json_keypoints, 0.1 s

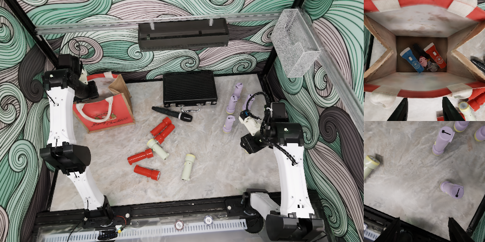R 210 -297 229, 33 15 -93, 42 -91 0, 60. L 452 334 269, 41 2 -91, 18 -98 6, 42. Camera -111 -27 979, 50 -2 -87, -7 -100 -2
{"right": {"points": [169.9, -315.5, 340.7, 193.1, -260.6, 229.0, 226.9, -333.6, 229.1]}, "left": {"points": [403.7, 331.7, 378.2, 458.1, 303.4, 270.4, 446.9, 364.2, 266.7]}}

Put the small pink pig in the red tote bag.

{"right": {"points": [169.7, -315.5, 340.7, 193.1, -260.6, 229.1, 226.9, -333.5, 229.3]}, "left": {"points": [364.2, 331.2, 400.2, 425.1, 298.6, 297.3, 416.1, 359.6, 291.3]}}
